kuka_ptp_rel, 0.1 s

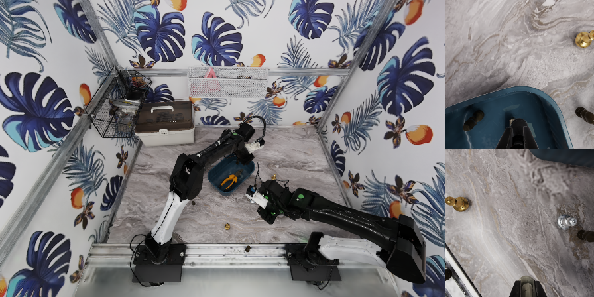R joints 55 62 41 -44 1 0, 148 -104 113, 25 34 -91, 81 -59 0, 11. L joints -41 133 121 -54 9 20, 405 -72 112, 20 -38 -90, -89 -46 0, 11. Camera -140 47 875, 63 1 -78, 0 -100 -1

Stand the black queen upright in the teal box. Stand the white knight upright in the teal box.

R: PTP_REL {A1 -0.07, A2 0.03, A3 0.07, A4 -0.06, A5 -0.03, A6 -0.07}
R: GRIP(0.0)
L: PTP_REL {A1 0.03, A2 0.05, A3 0.14, A4 -0.03, A5 0.01, A6 0.03}
L: GRIP(0.0)
